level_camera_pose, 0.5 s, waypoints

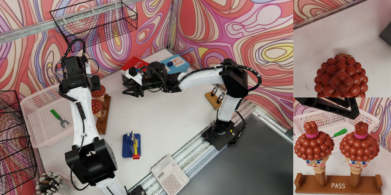R -113 578 472, -97 24 -3, -3 0 100, 49. L -267 542 471, -12 73 67, 98 -1 19, 48. Camera 805, -1 81 58, 100 1 0
R472645368403524497497500600049 L433636368488573567598499519048

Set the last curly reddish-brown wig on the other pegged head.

L434630363487567573598499518049
